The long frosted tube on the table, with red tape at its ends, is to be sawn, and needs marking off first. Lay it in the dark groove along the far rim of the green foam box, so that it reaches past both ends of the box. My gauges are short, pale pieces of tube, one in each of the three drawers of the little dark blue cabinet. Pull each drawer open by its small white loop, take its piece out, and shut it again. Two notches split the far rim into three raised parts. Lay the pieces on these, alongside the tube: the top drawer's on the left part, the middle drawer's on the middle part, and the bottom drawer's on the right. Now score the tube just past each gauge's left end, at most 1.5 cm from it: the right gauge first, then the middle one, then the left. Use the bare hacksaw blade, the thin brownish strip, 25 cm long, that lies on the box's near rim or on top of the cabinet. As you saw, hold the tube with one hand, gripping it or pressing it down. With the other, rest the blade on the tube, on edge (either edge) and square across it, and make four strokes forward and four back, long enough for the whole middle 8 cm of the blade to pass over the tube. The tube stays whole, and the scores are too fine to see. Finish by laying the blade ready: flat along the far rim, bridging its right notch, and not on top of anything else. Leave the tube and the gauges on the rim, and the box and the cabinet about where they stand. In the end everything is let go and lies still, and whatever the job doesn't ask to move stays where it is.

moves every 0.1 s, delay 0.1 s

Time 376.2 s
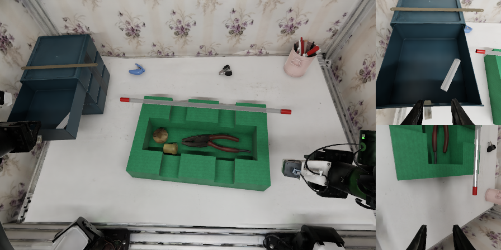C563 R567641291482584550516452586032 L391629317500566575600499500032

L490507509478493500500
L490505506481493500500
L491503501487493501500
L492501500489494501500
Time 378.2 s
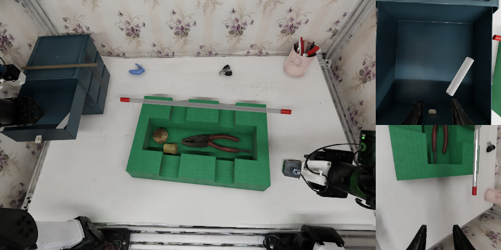C563 R567641291482584551516451586032 L388632325497589545600501506032

hold
L507501505499508498500
L512503509497515496500
L518504512495522495500
L522506511495526494500
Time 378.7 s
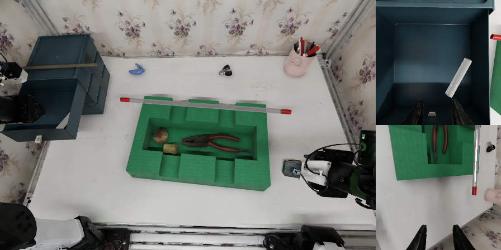C563 R567641291482584551516451586032 L389632328502590543600499497032

L525507509494528493500
L526506507494529493500
L526509508494529492500
L526511506494528492500
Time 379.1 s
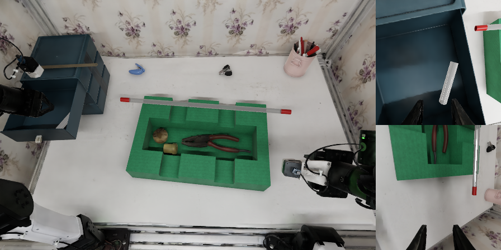C563 R567641291482584551516451586032 L394634332514592536597495476032

L521510501496521493500
L516511498497515495500
L512510496499509496500
L510512497499507496500
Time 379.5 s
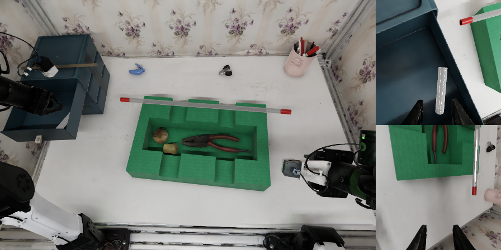C563 R567641291482584551516451586032 L398636334523593529590491458032

L509515497499505496500
L508514498500505496500
L507513500501504496500
L507510501501504497500
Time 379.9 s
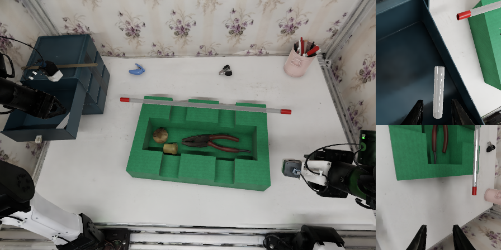C563 R567641291482584551516451586032 L399641333525593526589488456032

L506509501501504497500
L506506500501503497500
L506505499501503497500
L506505499501503497500
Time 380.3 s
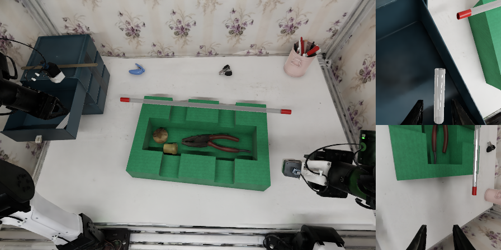C563 R567641291482584551516451586032 L399642333525593526589488455032

L506504499501503497500
L506503498501502497500
L506503498501502497500
L505501498501502497500
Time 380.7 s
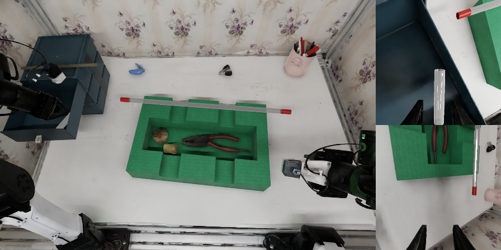C563 R567641291482584551516451586032 L400643333527593525588487454032

L503498499
L502497500
L501498499
L501498499
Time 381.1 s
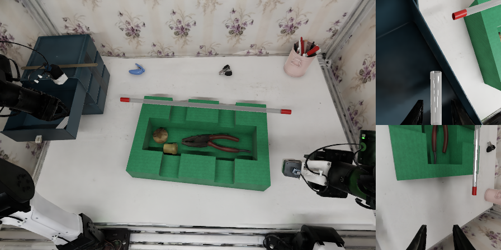C563 R567641291482584551516451586032 L401643333529592526587486453032

L500498499
hold
hold
hold
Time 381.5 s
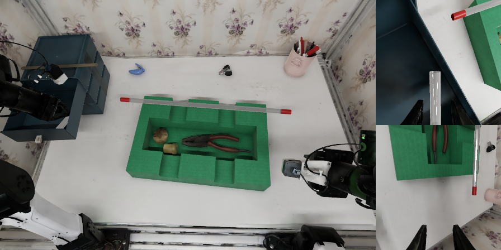C563 R567641291482584551516451586032 L401643333529592526587486452032

hold
L499508500
L498517501
L498522501
L497522503
L497513504
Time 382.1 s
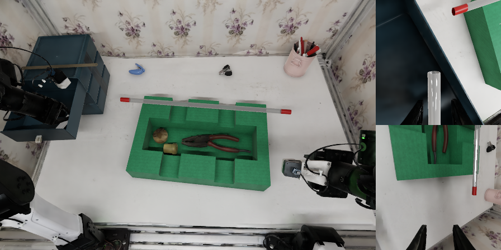C563 R567641291482584551516451586032 L401649332530592524587484453032

L497506504
L497503503
L497503502
L498503501499500501495
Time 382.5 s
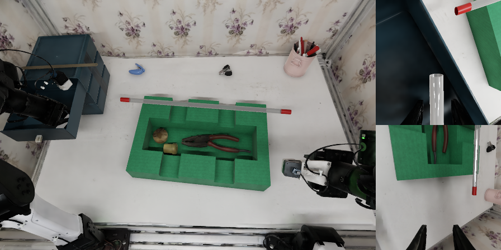C563 R567641291482584551516451586032 L401650333529592526587486452032

L498503500499500501495
L498503500499500501490
L498503500499500501490
L498503500499500501490
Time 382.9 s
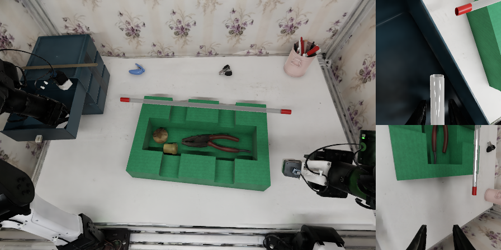C563 R567641291482584551516451586032 L401650333529592526587486452023

L499503500499500501490
L499503499499500501492
L499503500499500500494
L499503499499499500495
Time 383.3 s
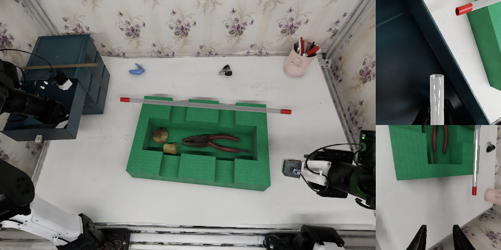C563 R567641291482584551516451586032 L401650333529592526587486452015

L499502499499500500495
L499501499499500500505
L499498499
L500476499
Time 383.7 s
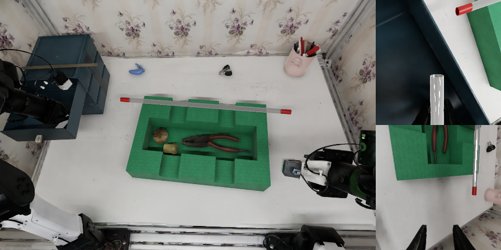C563 R567641291482584551516451586032 L401650333529592526587486452015

L500454499
L504447500503502502500
L512455496505505502500
L518469490504507502500
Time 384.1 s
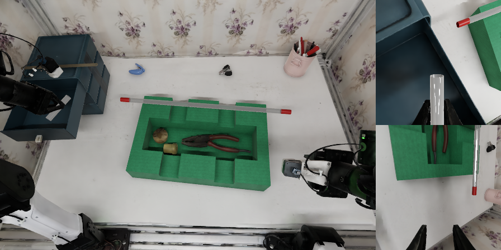C563 R567641291482584551516451586032 L399637336525592531587493451015

L519468491506509503500
L525468495509514505500
L532472497509520506500
L540482498507524506500
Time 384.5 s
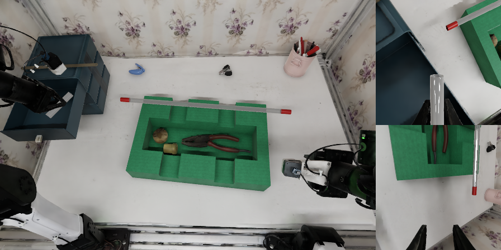C563 R567641291482584551516451586032 L406632335526591532580498440015

L541489500505526506500
L541496501503526505500
L540499502503525504500
L539506505501524502500
